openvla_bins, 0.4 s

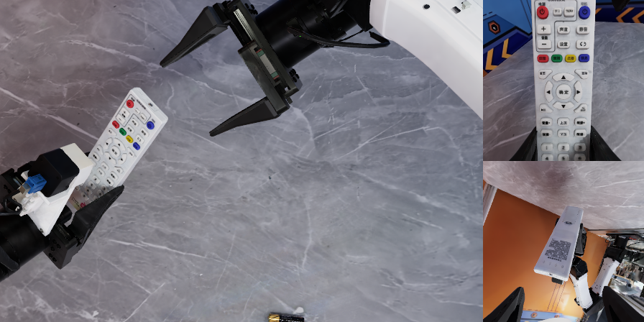R -42 -68 606, -82 52 25, 55 83 10, 75. L -159 19 671, 63 -51 58, 69 71 -12, 48. Camera 768, 0 -32 -95

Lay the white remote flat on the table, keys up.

143 118 137 178 134 121 208 147 135 135 87 110 92 14
